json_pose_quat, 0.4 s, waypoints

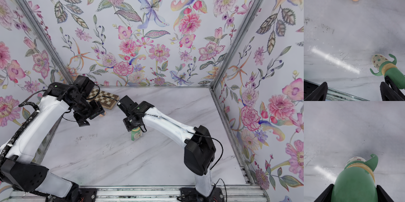R 320 33 150, 35 21 -91, 51 -86 0, 58. L 299 211 236, 19 -8 -98, 56 -81 18, 76. Camera -62 -63 798, 64 0 -77, 0 -100 0
{"right": {"position": [0.320, 0.033, 0.150], "rotation": [0.055, -0.943, -0.258, -0.201], "gripper": 0.058}, "left": {"position": [0.299, 0.211, 0.236], "rotation": [0.070, 0.947, 0.303, 0.080], "gripper": 0.076}}

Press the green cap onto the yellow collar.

{"right": {"position": [0.320, 0.028, 0.122], "rotation": [0.045, -0.947, -0.258, -0.185], "gripper": 0.047}, "left": {"position": [0.299, 0.211, 0.235], "rotation": [0.070, 0.947, 0.303, 0.081]}}
